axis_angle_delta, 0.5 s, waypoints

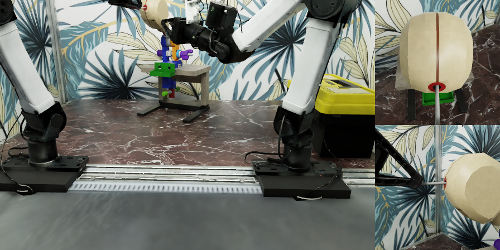R 282 21 350, 61 74 28, 77 -64 1, 31. L 320 126 403, 79 -43 -45, -48 -88 0, 29. Camera -658 -73 354, 95 4 -32, 4 -100 0

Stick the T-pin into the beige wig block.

right position: 0.0 -0.1 0.0; rotation: -0.18 0.91 0.38 0.6; gripper: 3.0
left position: 0.6 -0.4 0.4; rotation: -0.47 -0.88 -0.02 1.1; gripper: 0.0
